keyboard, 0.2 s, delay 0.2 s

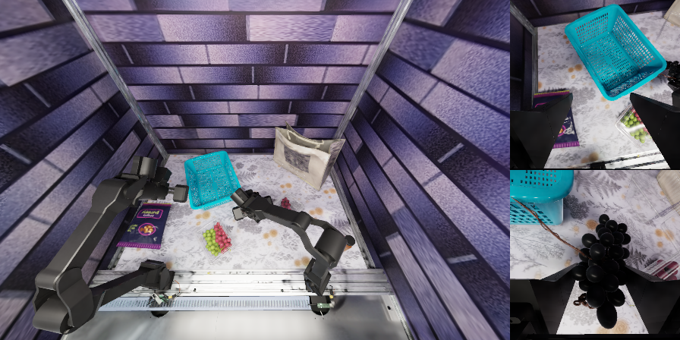R -8 724 355, 1 85 52, 95 -17 27, 60. L -333 549 337, 8 86 51, 99 0 -15, 86. Camera 795, 0 77 64, 100 0 0

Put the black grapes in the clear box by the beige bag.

R> d22 r12 w46 k1 e5 l1 x5
